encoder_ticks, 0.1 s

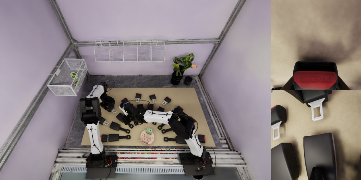R joints 57 124 85 -10 -8 22, 281 174 43, 25 62 -74, 66 -67 -34, 0. L joints 2 126 99 -72 11 -47, 381 284 34, -16 -20 -97, 76 -64 0, 49. Camera -111 69 912, 61 0 -79, -3 -100 -2
2702,3463,3016,1940,1962,2296,0,2076,3480,3169,1226,2176,1513,49

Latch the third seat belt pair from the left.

2702,3480,3008,1906,1967,2296,0,2065,3452,3129,1241,2177,1498,34
